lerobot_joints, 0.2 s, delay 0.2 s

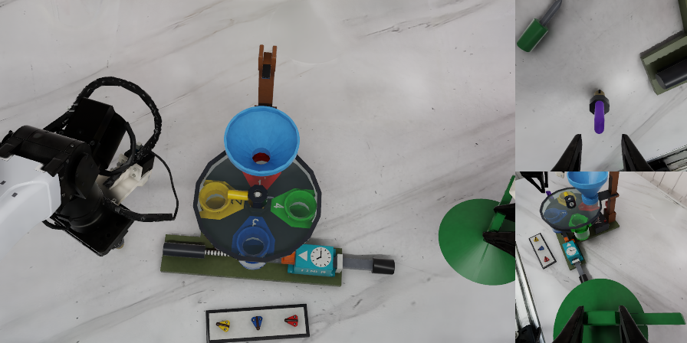R joints -35 66 62 -89 -51 -95, 199 -281 222, 42 67 -62, 85 -53 1, 32. L joints -19 88 60 -63 0 15, 238 222 81, -2 0 -100, -57 -82 1, 35. Camera -10 16 853, 41 -1 -91, -1 -100 1
{"right_j1.pos": -35.4, "right_j2.pos": 65.8, "right_j3.pos": 61.6, "right_j4.pos": -88.6, "right_j5.pos": -51.2, "right_j6.pos": -94.6, "right_grip.pos": 34, "left_j1.pos": -18.9, "left_j2.pos": 87.7, "left_j3.pos": 60.1, "left_j4.pos": -62.9, "left_j5.pos": -0.1, "left_j6.pos": 15.4, "left_grip.pos": 37}

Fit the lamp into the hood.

{"right_j1.pos": -35.4, "right_j2.pos": 65.8, "right_j3.pos": 61.6, "right_j4.pos": -88.6, "right_j5.pos": -51.2, "right_j6.pos": -94.6, "right_grip.pos": 0, "left_j1.pos": -19.0, "left_j2.pos": 89.8, "left_j3.pos": 57.6, "left_j4.pos": -57.2, "left_j5.pos": -0.3, "left_j6.pos": 16.8, "left_grip.pos": 37}
